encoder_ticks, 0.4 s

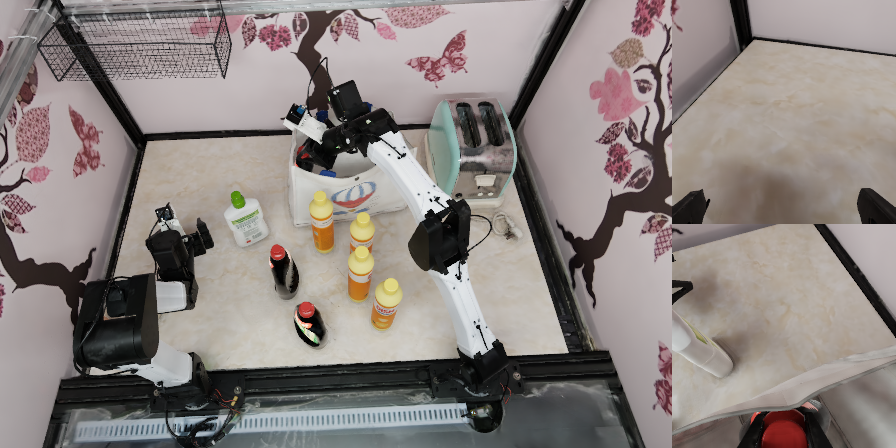R joints 28 139 147 -56 -31 -30, 488 55 218, 25 72 -65, 94 -35 -2, 23. L joints 7 91 20 47 -10 -4, 377 375 84, 88 27 -38, 29 -96 -2, 89. Camera -136 -8 962, 50 -1 -87, -4 -100 -2
2367,3633,3717,1406,1697,1711,23,2128,3079,2278,2588,1937,2006,89

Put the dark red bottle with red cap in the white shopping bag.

2366,3600,3620,1484,1698,1708,0,2128,3079,2278,2588,1937,2006,89
